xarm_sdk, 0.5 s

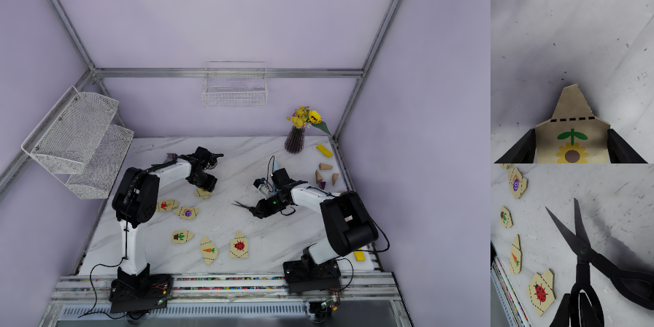R 222 -127 61, 4 65 -76, 45 -69 -57, 9. L 398 81 26, 23 -13 -96, -50 -86 0, 67. Camera -179 -38 904, 62 -6 -79, -10 -100 0
right.set_servo_cartesian([221.7, -127.2, 60.7, -143.2, -18.7, 20.0])
right.set_gripper_position(77)
left.set_servo_cartesian([397.6, 80.9, 25.7, -179.9, -15.6, -30.2])
left.set_gripper_position(600)

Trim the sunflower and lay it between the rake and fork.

right.set_servo_cartesian([217.3, -120.7, 90.5, -128.0, -6.6, 8.3])
right.set_gripper_position(0)
left.set_servo_cartesian([344.8, 54.7, 59.7, -179.1, -22.0, -37.9])
left.set_gripper_position(234)
